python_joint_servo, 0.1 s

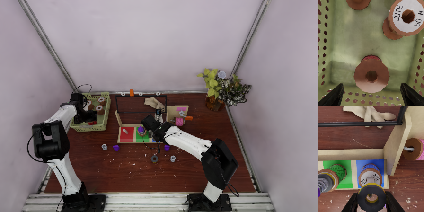R joints 47 97 73 -37 26 41, 336 -60 142, 61 -1 -79, -2 -100 -1, 39. L joints 11 116 88 -42 0 -1, 454 389 76, 33 7 -94, 19 -98 0, 85. Camera -112 -68 900, 63 0 -77, -1 -100 -1
right.servo_j([0.829, 1.695, 1.266, -0.641, 0.452, 0.720])
right.gripper.move(0.039)
left.servo_j([0.192, 2.022, 1.537, -0.737, -0.009, -0.013])
left.gripper.move(0.085)

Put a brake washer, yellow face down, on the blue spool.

right.servo_j([0.828, 1.707, 1.269, -0.635, 0.447, 0.724])
right.gripper.move(0.000)
left.gripper.move(0.086)
